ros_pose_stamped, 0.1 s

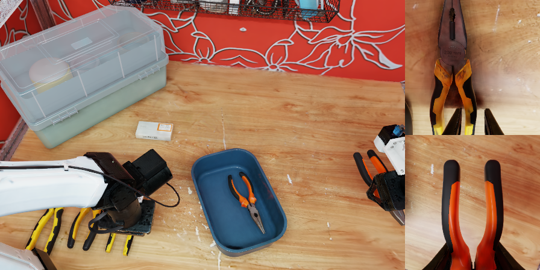R 262 -324 140, 38 14 -91, 35 -94 0, 46. L 171 184 23, 12 4 -99, 3 -100 -4, 28. Camera -109 1 724, 62 7 -78, 13 -99 1
right_pose: {position: {x: 0.2620, y: -0.3242, z: 0.1401}, orientation: {x: -0.963, y: -0.173, z: -0.204, w: 0.035}}
right_gripper: {position: 0.0459}
left_pose: {position: {x: 0.1708, y: 0.1836, z: 0.0235}, orientation: {x: -0.998, y: -0.015, z: -0.060, w: 0.021}}
left_gripper: {position: 0.0279}

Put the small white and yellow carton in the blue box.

right_pose: {position: {x: 0.2564, y: -0.2940, z: 0.1406}, orientation: {x: -0.967, y: -0.165, z: -0.192, w: 0.036}}
right_gripper: {position: 0.0022}
left_pose: {position: {x: 0.1860, y: 0.1835, z: 0.0550}, orientation: {x: -0.997, y: 0.037, z: -0.057, w: 0.021}}
left_gripper: {position: 0.0284}
